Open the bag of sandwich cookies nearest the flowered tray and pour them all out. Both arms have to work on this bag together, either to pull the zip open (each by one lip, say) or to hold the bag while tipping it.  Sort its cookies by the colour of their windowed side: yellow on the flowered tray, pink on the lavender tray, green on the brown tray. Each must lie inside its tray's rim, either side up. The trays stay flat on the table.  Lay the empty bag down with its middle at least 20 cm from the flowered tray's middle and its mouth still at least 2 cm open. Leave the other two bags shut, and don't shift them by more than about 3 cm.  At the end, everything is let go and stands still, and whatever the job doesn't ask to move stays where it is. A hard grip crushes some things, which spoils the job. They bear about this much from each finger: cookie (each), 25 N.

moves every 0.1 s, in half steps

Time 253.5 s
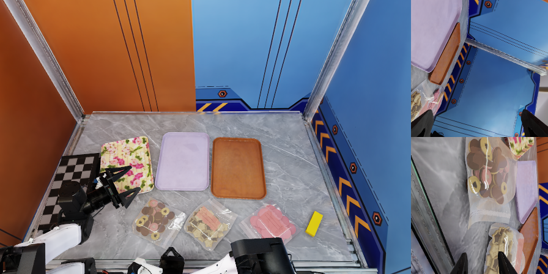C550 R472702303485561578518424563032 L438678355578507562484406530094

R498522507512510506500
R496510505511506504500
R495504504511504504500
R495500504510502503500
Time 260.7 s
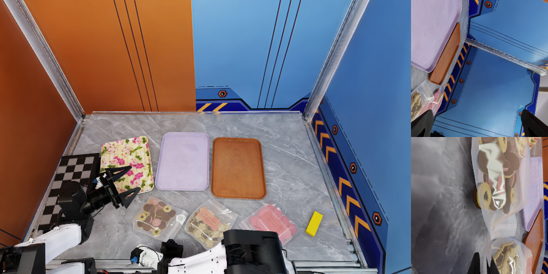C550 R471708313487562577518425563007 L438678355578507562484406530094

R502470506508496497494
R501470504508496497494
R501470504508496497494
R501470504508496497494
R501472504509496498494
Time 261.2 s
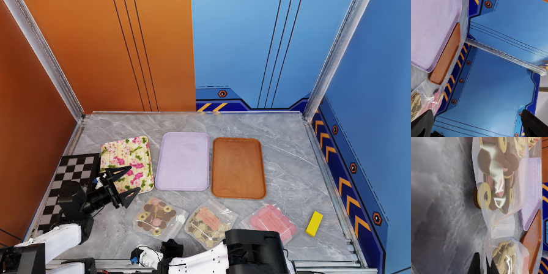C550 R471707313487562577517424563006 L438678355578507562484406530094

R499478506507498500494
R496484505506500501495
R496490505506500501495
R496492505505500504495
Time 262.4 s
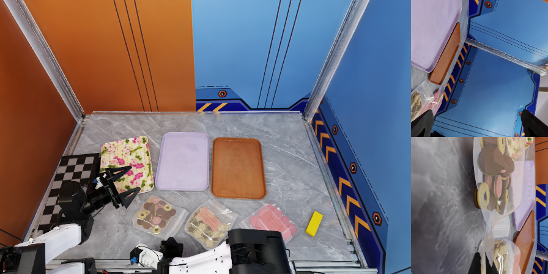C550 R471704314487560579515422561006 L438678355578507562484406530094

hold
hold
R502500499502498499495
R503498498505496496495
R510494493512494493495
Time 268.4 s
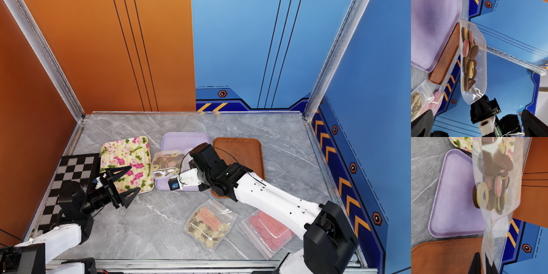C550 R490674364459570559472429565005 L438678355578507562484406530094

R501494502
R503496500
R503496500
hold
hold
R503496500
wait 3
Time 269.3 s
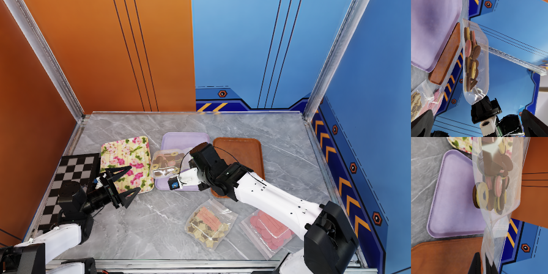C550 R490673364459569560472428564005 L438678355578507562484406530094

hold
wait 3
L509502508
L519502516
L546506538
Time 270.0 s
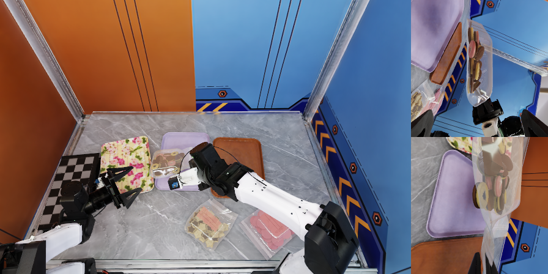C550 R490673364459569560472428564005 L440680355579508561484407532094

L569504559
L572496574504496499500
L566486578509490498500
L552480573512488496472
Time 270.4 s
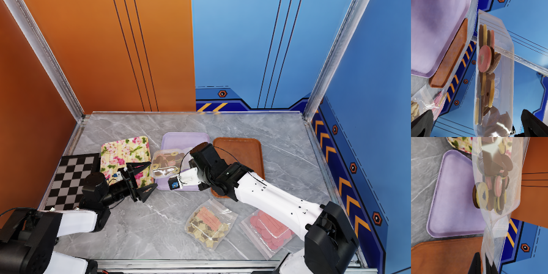C550 R490673364459569560472428564005 L453683363580511558487408536088

L547482567510488497472
L531484552509490496485
R494498499 L523488538506492498500
R494498499 L511488524505494496500
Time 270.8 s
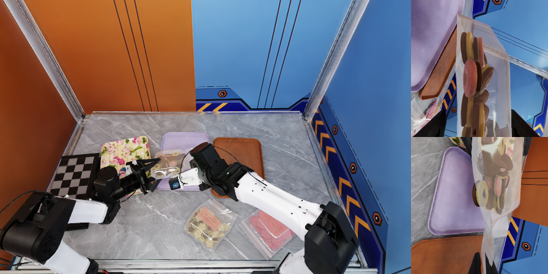C550 R491673364460570560472429565005 L459683370579510561486407533066

R494498499 L506486518505496496500
R494498499 L502488513
R496498501 L503488510
L503488510
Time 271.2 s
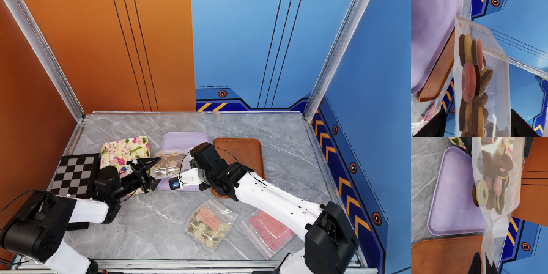C550 R490673364460569560472429564005 L459683370578509562485406532066

L503488510
L503490508
L502494503
hold
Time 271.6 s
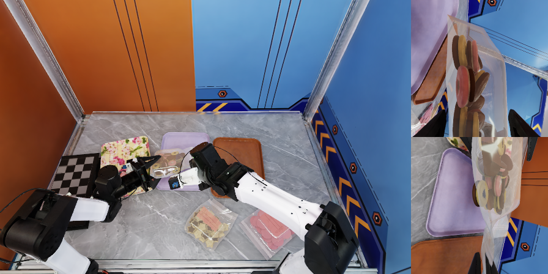C550 R490673364460569560472428564005 L459681372578507562484406531066

hold
hold
L500502500498500501460
L500502500498500501460
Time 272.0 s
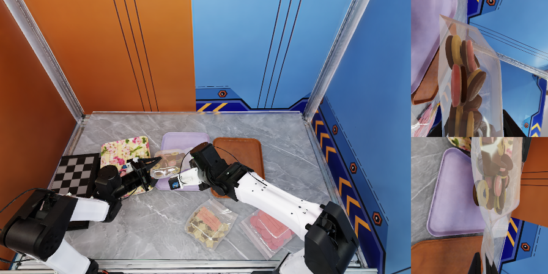C550 R490673364460569560472429564005 L459681372578506563484406530048

L500504500498500501460
L500504500498500501460
L500504500498500501460
L500504500498500501460
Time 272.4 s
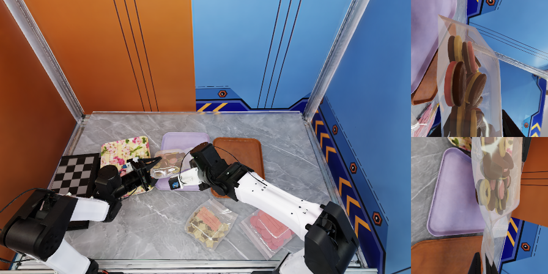C550 R490673364460569560472429564005 L459681372578506563484406530047

L500504500
L500504500
L500504500
L500504500
L500504500
L499504498
L499504498
L499504498
L499504498
L499504498
L499504498
L499504498
L499504498
R500498500499498496496 L499504498
R501496502501498492496 L500504497
R502490503502494479496 L499504498
R504484505502490466496 L499504498
R502480506502486456496 L499504498
R505478506505482449496 L502508499
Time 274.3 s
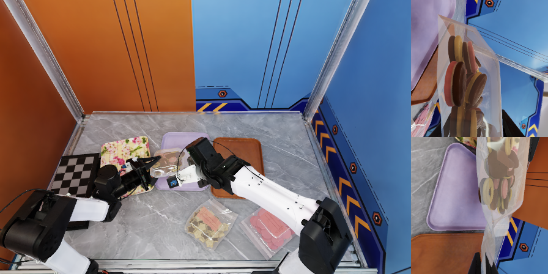C550 R490671365465574557463433565005 L459680372577506564481407531047

R506478505507482445496 L503510498
R506474505508480447496 L505512496
R507476502508482454496 L504514495499504506490
R506478501509484461496 L505516494500504507490
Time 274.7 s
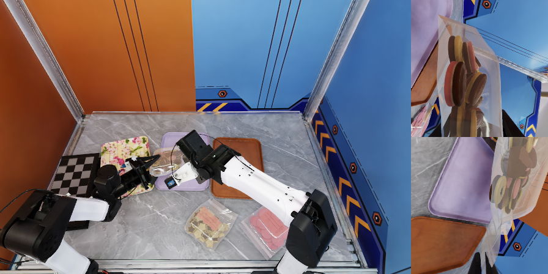C550 R490669366476580555448442563005 L458679373576504565480407530047

R506480501509488471496 L505518494498504507490
R506484498509488476496 L505516494500504507490
R506486498509488478496 L504518492500504507490
R506486498510488480496 L504516492500504507490
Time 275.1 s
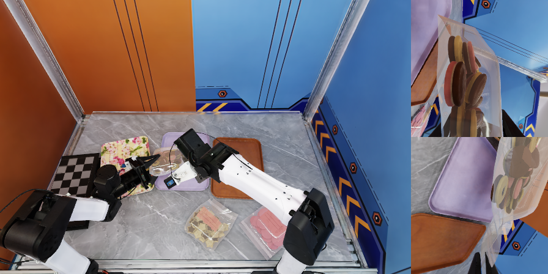C550 R490669366478581555446443562005 L458678373576504565480407530047

R506486498510488480496 L504516492500504507490
R506486501508488481496 L505516494500504507490
R506488501508490484495 L504518495498504507490
R504490502506490488495 L504518495498504507490
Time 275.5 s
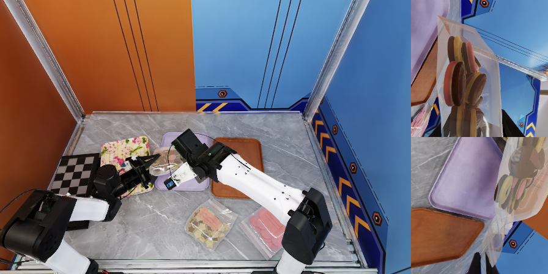C550 R490668366482581556442445560006 L459678373576503564480406528047

R504492502504492492495 L504520492496504505490
R503492500502494496495 L504522492495504506490
R501494502 L502524493494502505490
R501494502 L502526493492502506490
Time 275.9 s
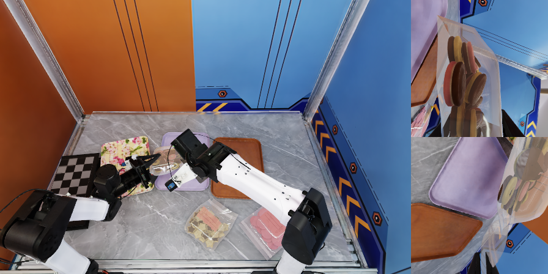C550 R490668366483581556438447557006 L459677373577502564481406527047

R501496502 L501526492492502506490
R500496503 L501526492492502506490
R500496503 L501526492492502506490
R500496503 L501526492492502506490
R500496503 L501526492492502506490
R500496503 L501526492492502506490
L501526492492502506490
L501526492491502504490
L501528492491502504490
R500496500500502503519 L501526492491502504490
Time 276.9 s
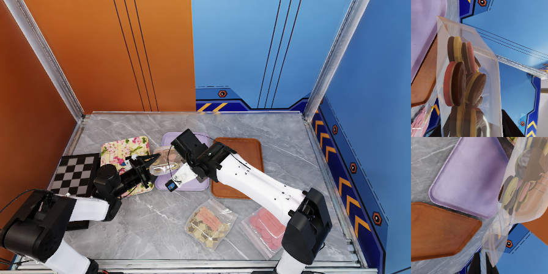C550 R490668366483581556436448556008 L459677373577503564481405526047

R498496501500502503519 L501526492491502504490
R496496501502504506514 L501526492490502503490
R497506500499508508500 L500496500493500490490
R511540484487508500500 L494438519509494478490
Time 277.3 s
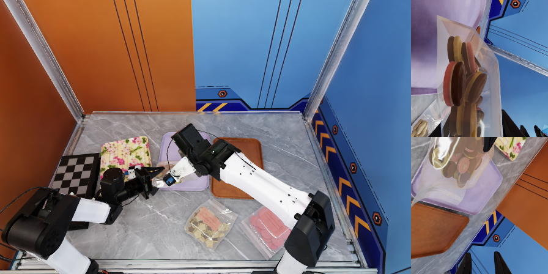C550 R488659368477575563439439551024 L460692368578521559496408539047

R514560482481508492500 L494412529518492474490
R533556473481508502500 L497414527518492474490
R548538467484510515500 L498416524518492477490
R559518461487510527500 L496428518514494479490
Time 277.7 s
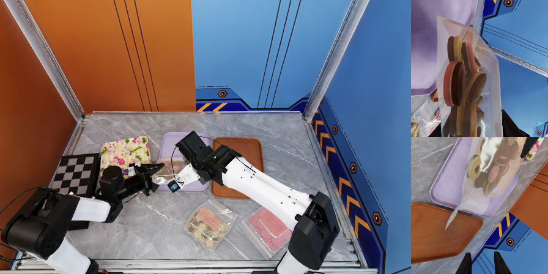C550 R494668364481580557441444558024 L460688370579516560492407536047

R556478468497512540500 L495444514512494483490
R528468484498500544500 L496452508506498485490
R505478494495488541500 L498460501502502489490
R487478492487480542500 L504450492492514493490
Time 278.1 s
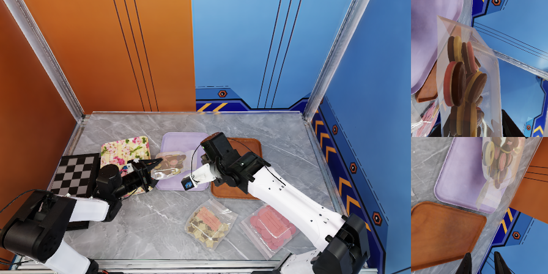C550 R502664362468575558456434561024 L460681371579509561485407533047

R480472480482476543500 L508442481485524494490
R481452464480474550500 L514438472475534496490
R481436452479474556500 L517446462465542496490
R485432444478476561500 L519458456454546499490
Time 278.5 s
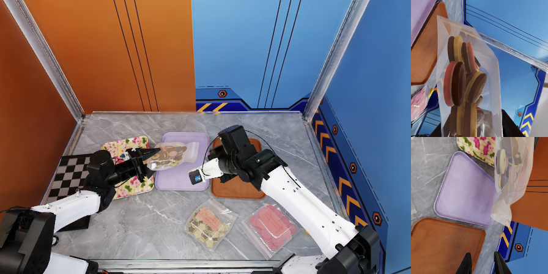C550 R502657360447569549467430563024 L461665371586507550486408537047

R487436440478478564500 L520466450449550498490
R489444436479478566500 L522470446447550499490
R491448437483480568500 L521470444449548498490
R489440436486484565500 L520468443449548498490
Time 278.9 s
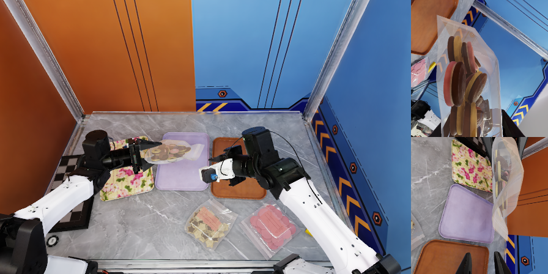C550 R504649352427554542486428568024 L463654367594513530494416554047

R488430437491488564500 L517466442452548499490
R489436448496488558500 L513480450459540498490
R493454463499486553500 L510500460462534499490
R493474480499488536500 L506526468466522501490
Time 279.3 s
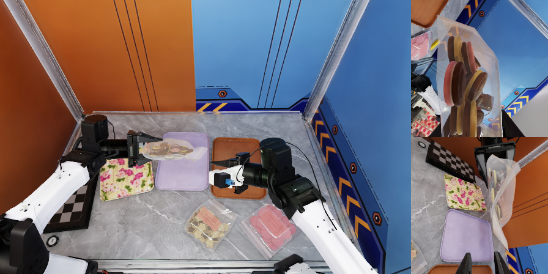C550 R505643345414533539504428569024 L465646362598515513503422563047

R488482491499488523500 L503530478473516500490
R488480494502490513500 L501526482480510500490
R491488494502492509500 L502520486484510499490
R495496496499494506500 L502516489486508498490
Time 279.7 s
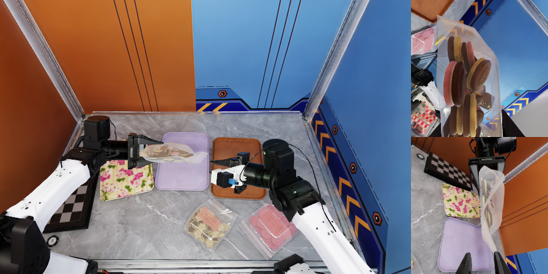C550 R504640345411527537507427568024 L465647361598516510505426567047

R496500495498496504500 L503514490488508497490
R498502497 L502512493490506497490
L501510494493504498490
L500508497
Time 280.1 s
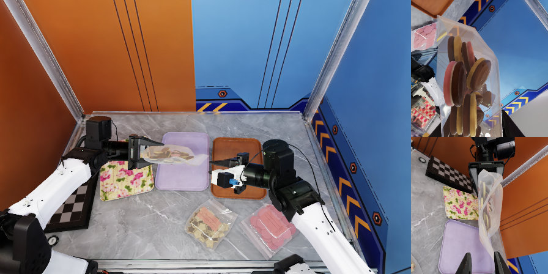C550 R504640344410526536507428569024 L466648360599515507506428569047

L500506497
L499506498
L500508500
L500508500
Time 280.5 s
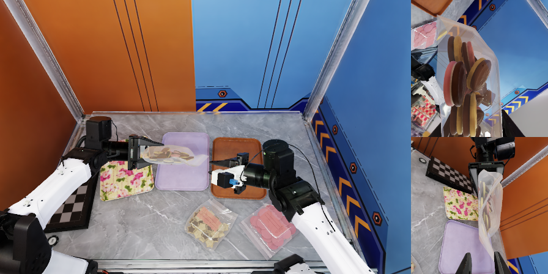C550 R503640344410526536507428569024 L466648360599515506506428570047

L500506500
hold
hold
hold
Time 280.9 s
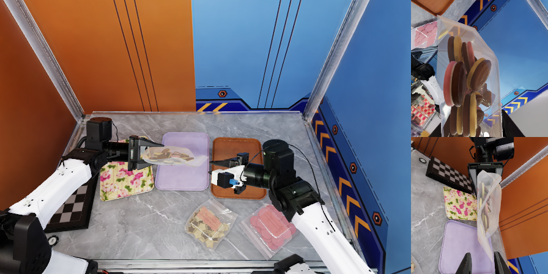C550 R503640344410526536507428569024 L466649359599515506506429571047

R498506507505498496500
R496510511511498494500
R491522524523494491500
R485532534532492486500
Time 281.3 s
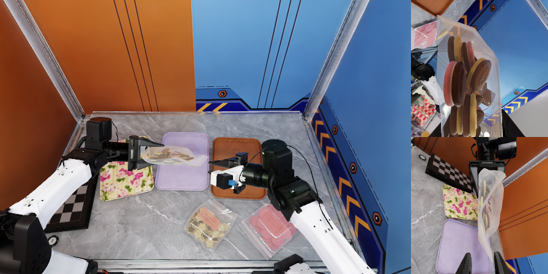C550 R503643346410526535504425566024 L466649359599515506506429570046

R481536542538490484500
R477532542542488483500
R473520537538490487500
R470512530533494491500
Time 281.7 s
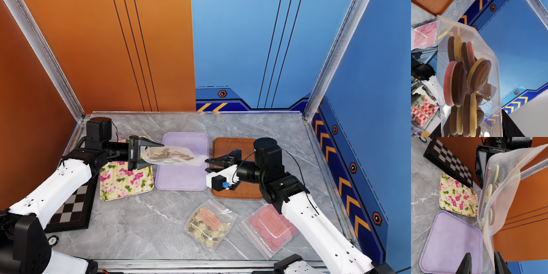C550 R500649352411528535496417555024 L466649359599515506506429570046

R470504520524496495500
R471502514516498495500
R481500512510500497500
R487500510509500498500
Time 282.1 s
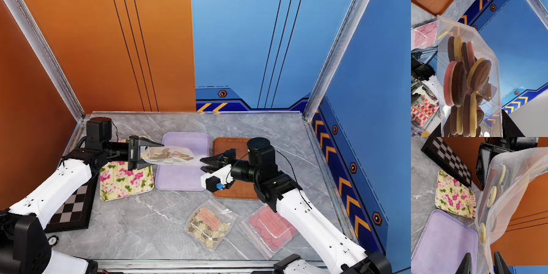C550 R497650353410527535494414550024 L466649359599515506506429570046

R492496506507500500500
R491498504
R492502503
R492504503
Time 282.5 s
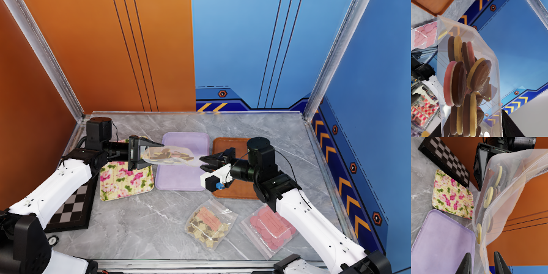C550 R496649354410526536494413549024 L466649359599515506506429570046

R494502502
hold
hold
R500498500502500499476
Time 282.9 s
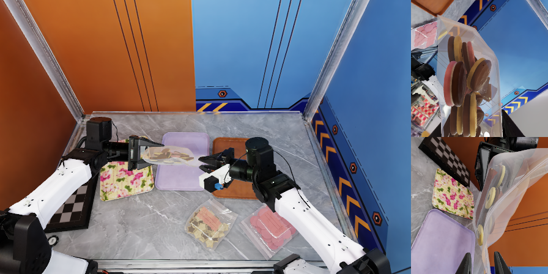C550 R496649354410526536494412548016 L466649359599515506506429570046

R500498500500500500476
R500498500500500500492
R499500498497500500495
R499500498497500500495
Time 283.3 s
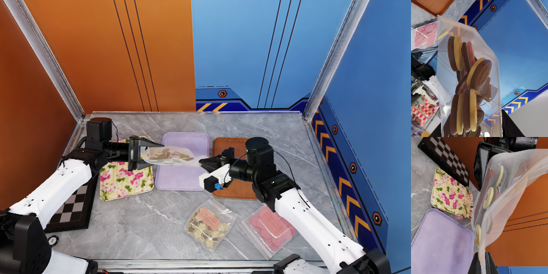C550 R496649354411526536493412547005 L466649359599515506506429570046

R500500500497500500496
hold
hold
hold
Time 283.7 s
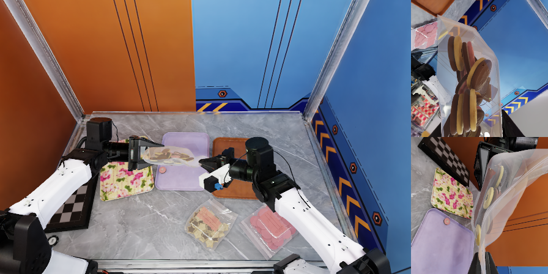C550 R496649354411526536493412547005 L466649359599515506506429570046

hold
hold
hold
hold
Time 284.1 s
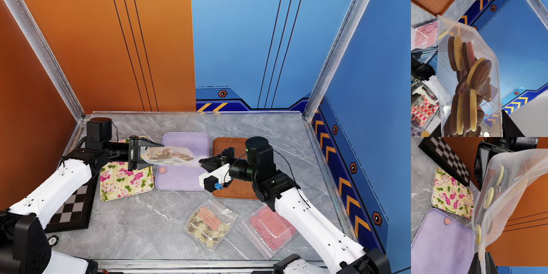C550 R496649354411527536493412548005 L466649359599515506506429570046

R500500500502502506496
R500500500506504511496
R500500500511510522496
R499496498515516531496
R499490498521520539496 L500496497
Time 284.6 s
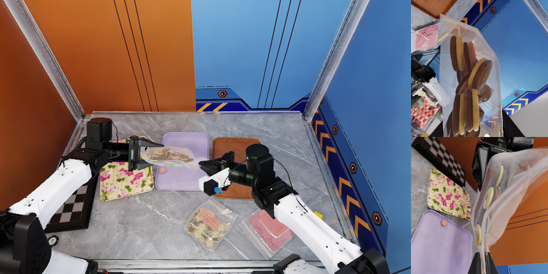C550 R496652354410519540501410544005 L465650360598516507507429570046

R501480502525524547496 L500494497
R501472504525522547496 L500494497
R502468503525520544495 L500492497
R502468503519516536494 L502492496
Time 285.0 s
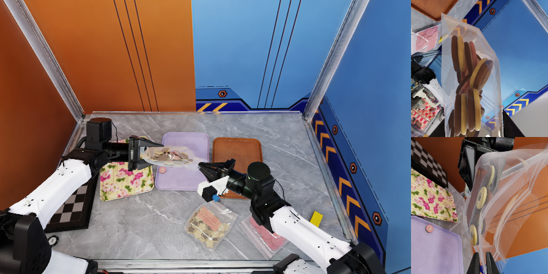C550 R495653354413501549519408535007 L465650360598516508506428569046

R503468500516512528494 L502492496
R504468499513508520493 L504492495
R505470496510506517493 L502494496
R505472496508504514493 L502496496
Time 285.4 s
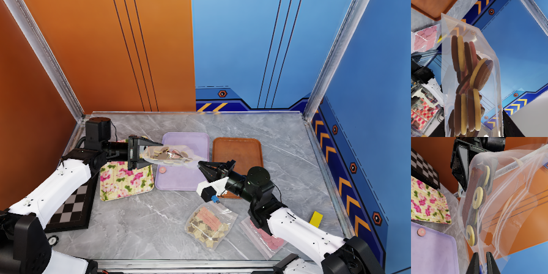C550 R495652354414495551524408532008 L465650361598516509505429570046

R505474496508504514493 L501496494
R504476495508502511493 L502498496
R503478498507502510493 L502498496
R503478498508502507492
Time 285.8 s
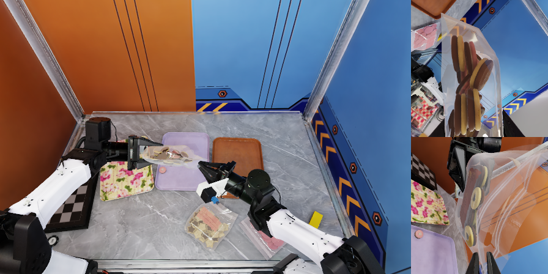C550 R495652354415493552527409531009 L465649360598515508505429571046

R503480500506500505492
R503480500506500505492
R503482500505500504492
R502482499505500504492
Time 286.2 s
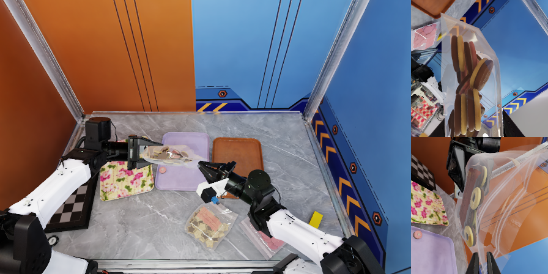C550 R496651354415492552528409531009 L465649360599515508505429570046

R502484499505500504492
R502484499
R502484499
R502486499 L500504497
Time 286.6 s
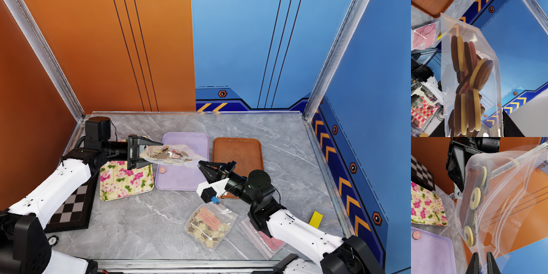C550 R496651354415491552528409530009 L465648360599515507505429570046

R502488499 L500504497
R502488499 L499504498
R502488499 L499504498
R502488499 L500506497
R502488499 L499506498
R502490499 L499506498
R502490499 L500506500
R500490500 L500506500
R500490500 L500506500
R500490500 L500506500
R500490500 L500506500
R500490500 L500506500
R500490500 L500504500
R500490500 L500506500
R500492500 L500506500
R500492500501500502514 L500506500
R500492500501500502507 L500504500
R500492500503500500505 L500506500
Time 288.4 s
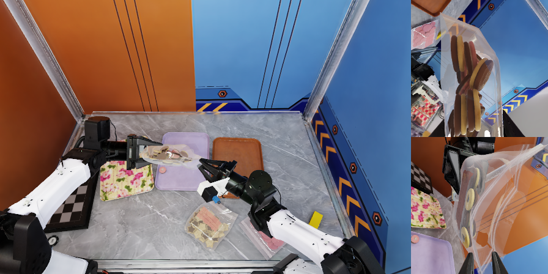C550 R496649354415489552531410531018 L465648360599514506506428569046

R500504503 L501508502
R501504504504502495500 L502508503
R500504503504502495500 L502508503
R500504503504502495500 L502508503
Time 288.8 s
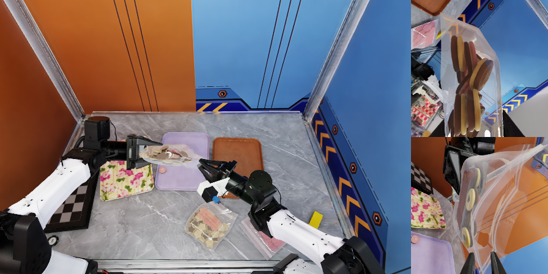C550 R496649353415489552531410530017 L465648360599514506506428569046

R500504503 L501508502
R501504504 L501508502
R500504503 L501508502
R500504503 L501508504
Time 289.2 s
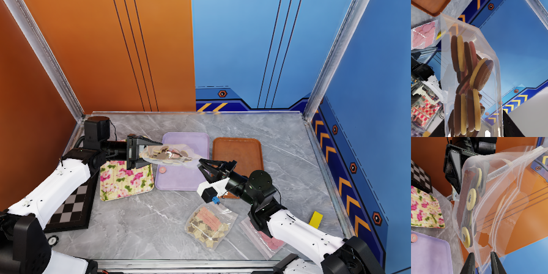C550 R496649354415489552530409528017 L465648360599514507506427569046

R500504503 L501508504
L500508503
L501506502
L500506500
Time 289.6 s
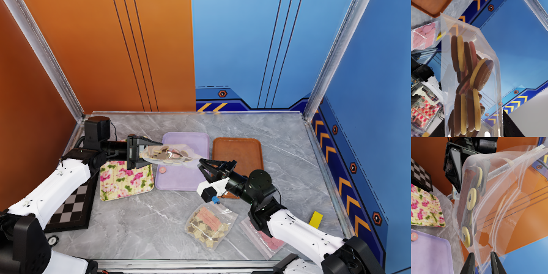C550 R496650354415490552529409529017 L465648360599514507506428569046

hold
hold
R505498496
R508500494
R516500488
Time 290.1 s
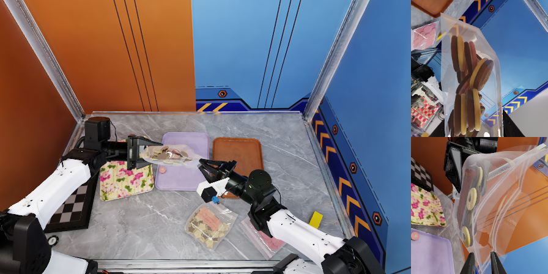C550 R496650354415490552529409529017 L465648360599515507506428569046

R522500479498498501500
R521494474488494497484
R518494474478494494484 L495500504
R512486479462492489492 L495502506
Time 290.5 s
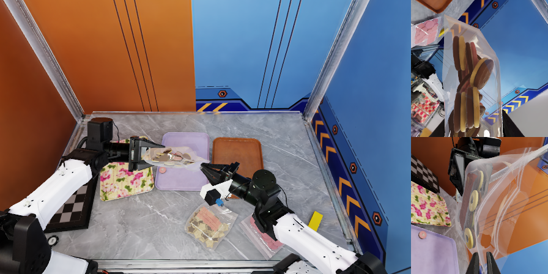C550 R497649350413496550525410535008 L466649358599514504507430571046

R503472480449490485493 L490500510
R500468483445490486493 L491500512506496501490
R500466480446490491494 L494500512508496504490
R502472483460494497494 L496502515512496503490
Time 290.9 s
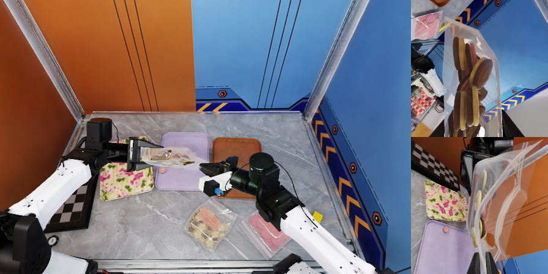C550 R497646348412517544512418555007 L466648357599513502507435575046

R503476488472496503494 L496502518516494505490
R502482493482500509494 L496502521519494506490
R503482498486500511495 L497502522521492504490
R503482500490502513495 L495500524522492503490
